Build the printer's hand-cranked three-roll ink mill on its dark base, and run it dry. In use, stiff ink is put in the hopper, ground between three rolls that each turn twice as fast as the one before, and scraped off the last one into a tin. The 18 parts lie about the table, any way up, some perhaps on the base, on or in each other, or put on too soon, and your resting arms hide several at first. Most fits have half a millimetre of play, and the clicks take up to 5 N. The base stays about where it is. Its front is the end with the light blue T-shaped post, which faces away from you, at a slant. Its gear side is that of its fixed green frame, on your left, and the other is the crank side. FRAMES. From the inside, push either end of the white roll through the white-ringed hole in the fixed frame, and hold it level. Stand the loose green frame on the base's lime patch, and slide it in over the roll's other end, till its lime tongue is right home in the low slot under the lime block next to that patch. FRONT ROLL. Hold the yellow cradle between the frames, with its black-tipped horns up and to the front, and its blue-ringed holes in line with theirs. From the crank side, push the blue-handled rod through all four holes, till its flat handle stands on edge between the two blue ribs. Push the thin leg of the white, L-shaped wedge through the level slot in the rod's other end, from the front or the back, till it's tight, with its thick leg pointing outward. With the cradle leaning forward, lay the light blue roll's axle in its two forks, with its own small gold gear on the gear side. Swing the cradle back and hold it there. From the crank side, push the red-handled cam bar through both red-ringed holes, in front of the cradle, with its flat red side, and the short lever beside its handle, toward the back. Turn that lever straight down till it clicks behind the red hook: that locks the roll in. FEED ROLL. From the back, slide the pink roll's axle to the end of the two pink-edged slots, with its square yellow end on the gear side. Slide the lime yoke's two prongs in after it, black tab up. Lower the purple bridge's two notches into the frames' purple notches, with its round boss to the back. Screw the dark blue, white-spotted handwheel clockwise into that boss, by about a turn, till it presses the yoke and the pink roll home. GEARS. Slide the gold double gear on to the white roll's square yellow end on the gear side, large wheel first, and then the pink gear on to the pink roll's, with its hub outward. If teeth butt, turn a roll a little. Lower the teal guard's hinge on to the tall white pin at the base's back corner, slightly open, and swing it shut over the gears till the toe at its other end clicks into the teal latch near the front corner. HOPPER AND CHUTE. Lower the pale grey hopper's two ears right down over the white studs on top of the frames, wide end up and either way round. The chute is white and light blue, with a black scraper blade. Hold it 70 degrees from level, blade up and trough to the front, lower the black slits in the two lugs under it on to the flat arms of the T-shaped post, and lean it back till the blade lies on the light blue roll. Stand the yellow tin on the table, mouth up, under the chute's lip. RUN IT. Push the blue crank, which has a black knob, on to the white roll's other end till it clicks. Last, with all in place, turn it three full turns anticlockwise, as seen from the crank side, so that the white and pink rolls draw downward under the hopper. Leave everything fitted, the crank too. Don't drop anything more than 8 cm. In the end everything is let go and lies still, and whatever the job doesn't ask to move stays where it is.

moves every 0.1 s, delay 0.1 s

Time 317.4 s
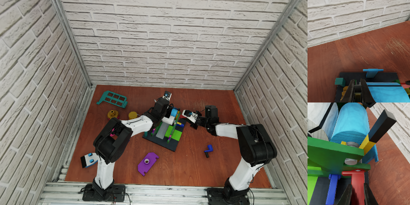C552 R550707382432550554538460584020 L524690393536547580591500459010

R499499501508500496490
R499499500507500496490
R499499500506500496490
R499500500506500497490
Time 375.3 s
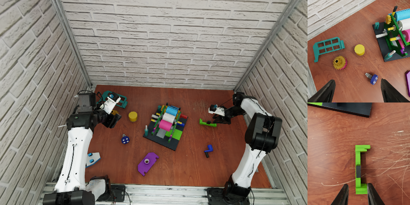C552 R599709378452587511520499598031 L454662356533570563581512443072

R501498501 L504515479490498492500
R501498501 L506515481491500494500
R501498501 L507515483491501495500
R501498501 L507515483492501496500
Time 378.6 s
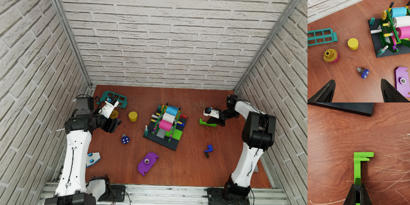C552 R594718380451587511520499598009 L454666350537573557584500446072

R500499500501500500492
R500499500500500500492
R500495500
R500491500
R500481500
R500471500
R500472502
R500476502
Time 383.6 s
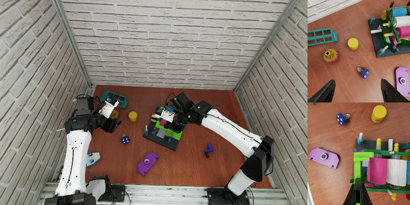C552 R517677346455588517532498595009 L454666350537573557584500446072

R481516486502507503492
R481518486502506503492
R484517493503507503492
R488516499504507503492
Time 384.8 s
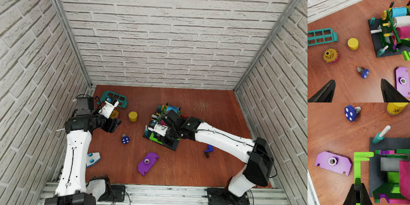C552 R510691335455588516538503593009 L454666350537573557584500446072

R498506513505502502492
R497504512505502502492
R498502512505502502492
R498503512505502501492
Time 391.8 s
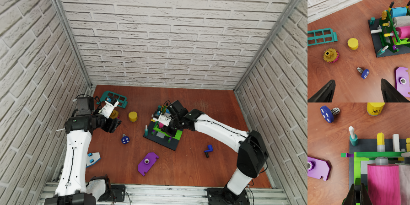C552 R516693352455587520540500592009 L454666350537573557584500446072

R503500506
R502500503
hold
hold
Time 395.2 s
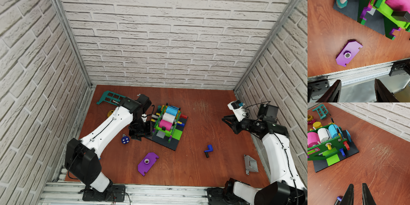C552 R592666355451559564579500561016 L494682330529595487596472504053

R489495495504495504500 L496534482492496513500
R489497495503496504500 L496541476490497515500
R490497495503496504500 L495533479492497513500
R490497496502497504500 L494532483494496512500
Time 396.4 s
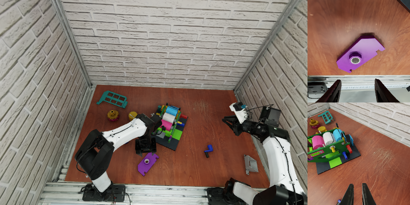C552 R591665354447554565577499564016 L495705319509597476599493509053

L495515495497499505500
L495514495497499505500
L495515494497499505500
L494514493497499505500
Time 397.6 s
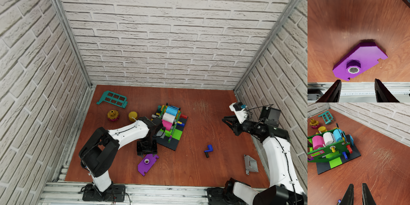C552 R590665354447554565577500564016 L496712319507597476599495510053

L495501496498499503500
L497500497
L498499498
hold
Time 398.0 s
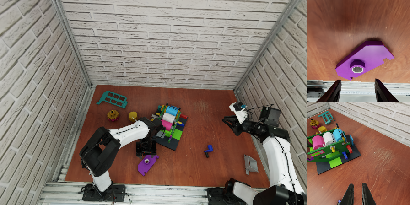C552 R590665354447554565577500564016 L495712318504597474599498511053

hold
hold
hold
L501510497
L502520494
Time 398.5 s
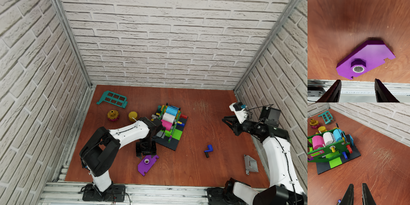C552 R591665354447554565577499564016 L494713318504596474599499511053

L503524494500501500500
L507522498
L508517503502500497500
L508513504503499497500
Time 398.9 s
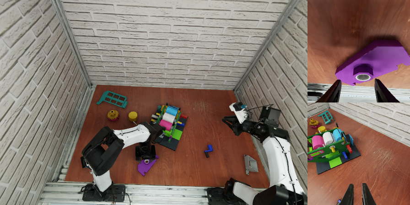C552 R591665354447554565577499563016 L493719314501596471600502509053

L507508505503499497500
L507505505502499497500
L506503505
L505503504
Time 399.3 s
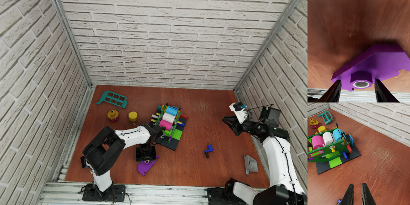C552 R591665354447554565577499563016 L494721314502596473600500510053

L504503503
L504502503
L503502502
L502501502
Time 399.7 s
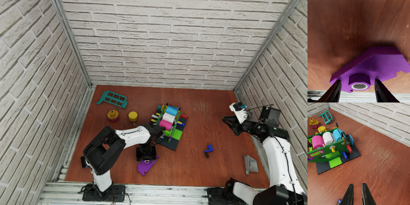C552 R591665354447554565577499563016 L495721315503596474600500510053

hold
hold
L500500500500501500465
L500500500500501500465
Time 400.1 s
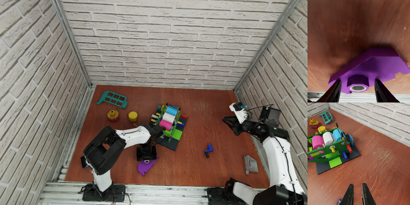C552 R591665354447554565577499563016 L495722315504597474600499510045

L500500500500500500482
L500500500500500500489
L500500500500500500489
L500500500500500500489
L500496500
L500492499
L500482499
L499472499
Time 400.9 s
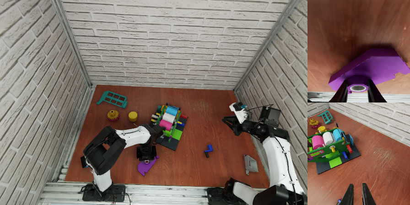C552 R591665354447554565577499563016 L495722315503596474600499510030

L500473500
L501477501
L500483501
L500487500
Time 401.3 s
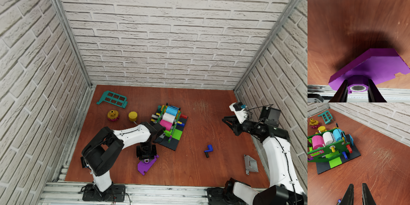C552 R591665354447554565577499563016 L495718315502596473600500510030

L501488501
L502488502
L503489503
L502492502
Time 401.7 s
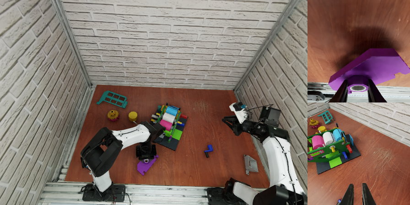C552 R591665354447554565577499563016 L495716315503596473600500510030

L501497501
hold
hold
hold
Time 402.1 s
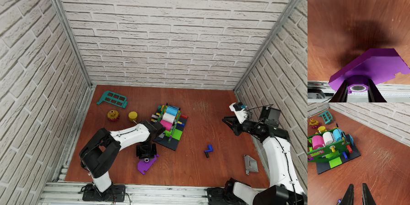C552 R591665354447554565577499563016 L495715315503597474600499510030

hold
L494491496501503500490
L487481493502505500490
L486474494505512499490
L487474496506518498490
L490477500507523499490
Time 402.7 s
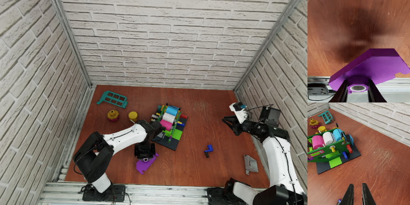C552 R591665354447554565577499563016 L493709314505597477600496506030

L493479504508526500490
L496479505509528500490
L496478505510529500490
L496478505510529500490
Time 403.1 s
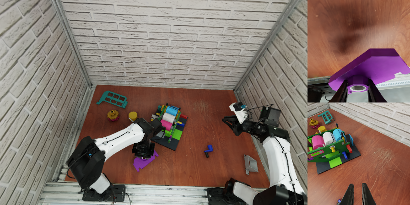C552 R591665354447554565577499563016 L492702314502599483598495483030

L495478506510529500490
L496485505508522501490
L497492504505515501490
L498498503503509501490
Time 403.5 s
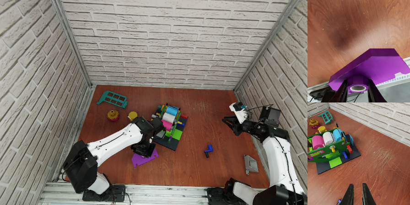C552 R591665354447554565577499563016 L491695315500600491592496461030

L500499504502505501490
L501499504502504500490
L502499504503503500490
L502500504502502500490
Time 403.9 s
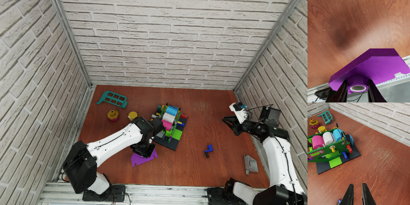C552 R591665354447554565577499563016 L490695315499600491590497457030

L502500503
L502500503
L502501502
L502501502
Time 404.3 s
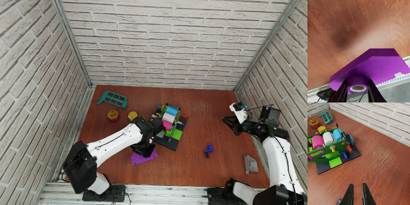C552 R591665354447554565577499563016 L490695316499600493590498456030

L501501501
hold
L500494502503508500490
L499486503505515500490
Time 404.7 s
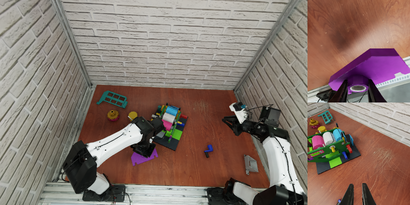C552 R591665354447554565577499563016 L490695316499600493589498455030

L500478503508521500490
L498473502510524500490
L498469501511524499490
L499468500512524498490
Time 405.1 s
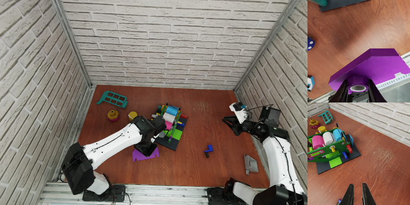C552 R591665354447554565577499563016 L492689318501600502579501439030

L505465500514519493490
L512464499515515489490
L518466499513507484490
L524468499511500480490
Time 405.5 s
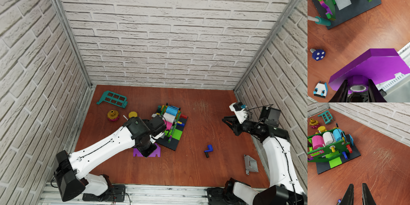C552 R591665354447554565577499563015 L494679317510599514567504425030

L528473501507493477490
L531475500503489474490
L533476500500486473490
L534477499498486472490
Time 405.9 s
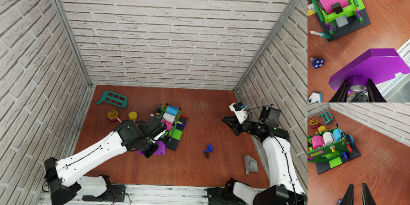C552 R591665354447554565577499563015 L500671317526594523569498428030

L536476502497486471490
L537475505497487470490
L538470513501488470490
L540466519504489469490
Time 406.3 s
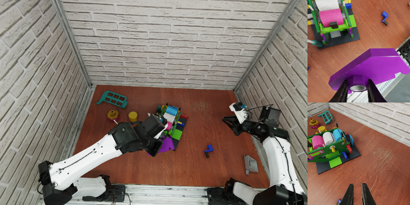C552 R591665354447554565577499563015 L508665317544586527576481437030

L540460528509490470490
L538457536514491471490
L534454544519492475490
L530454550522492478490
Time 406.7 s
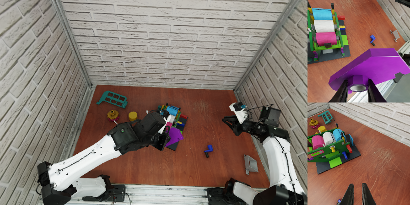C552 R591665354447554565577499563015 L517656323560571536574468441030

L523455558525490483490
L519455561528490486490
L513454559530490489490
L509451557530490491490
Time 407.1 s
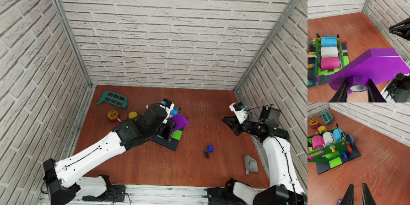C552 R591665354447554565577499563015 L523650337563557553576470442030

L506454545526492492490
L503455545526492493490
L500454546527491495490
L499458539523492495490
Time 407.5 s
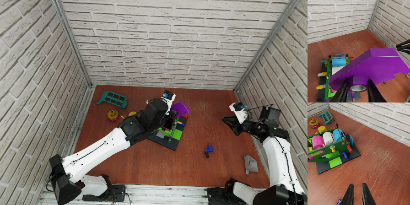C552 R591665354447554565577499563015 L524644350559544567580482442030

L497459540525490497490
L494459540526489498490
L491461543529487500490
L488465543529485502490
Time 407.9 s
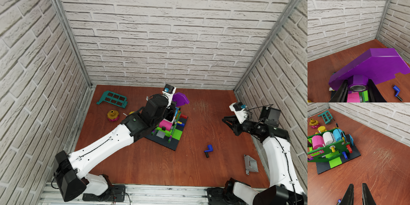C552 R591665354447554565577499563015 L523639360552533579584495447030

L487474537528484505490
L486485530526484507490
L486505519523485511490
L487517509521486514490
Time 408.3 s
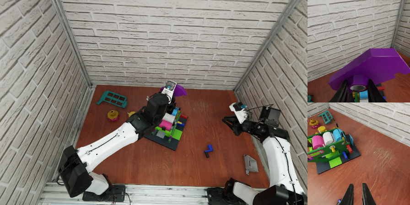C552 R591665354447554565577499563015 L520637370539519590590514459030

L490522497517489514490
L494521489514492512490
L496518483512495509490
L495507488510496504490
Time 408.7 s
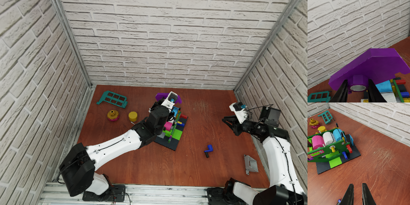C552 R591665354447554565577499563015 L517650368527517595587537468030

L493506486509497503490
L492505483508498502490
L492514477507499503490
L494506482506499501490
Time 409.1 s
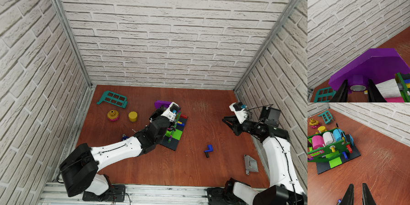C552 R591665354447554565577499563015 L516660363525518595582549470030

L492506483507499501490
L490507482507499501490
L489515477506500503490
L491509482506500501490
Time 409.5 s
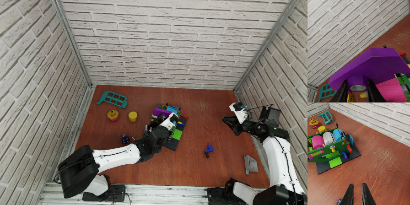C552 R591665354447554565577499563015 L515669356524520595576557469030

L490508484506500501490
L488509483507499501490
L488513480506500503490
L491516482506500503490
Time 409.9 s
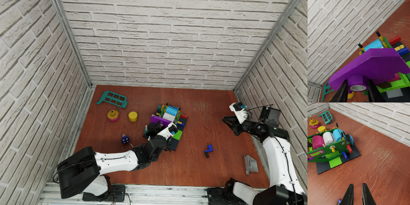C552 R591665354447554565577499563015 L512678350524522595568565468030

L494513487506499501490
L496511492506499499490
L497511494505499499490
L497504496504499497490
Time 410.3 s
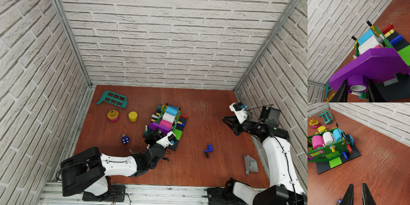C552 R591665353447554565577499563015 L511685345524522595562571468030

L500500500504499495490
L503499502504498494490
L504502503504498494490
L504501502503499495490
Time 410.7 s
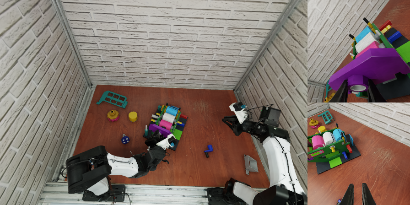C552 R591665353447554565577499563015 L511689344523522595560573469030

L504498502503499493490
L505496503503499493490
L506498503503499493490
L505498502503499494490
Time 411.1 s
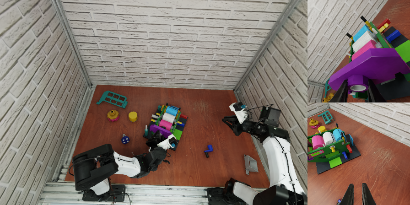C552 R591665353447554565577499563015 L512691345523521595561573469030

L503497501502500495490
L502497501502500496490
L502496500502500496490
L502496500502500496490
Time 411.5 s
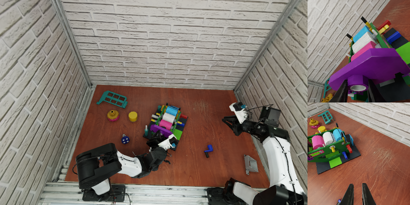C552 R591665353447554565577499563015 L513692345523520595562573470030

L501496500502500496490
L501496500502500496490
L500496500501500497490
L500497500
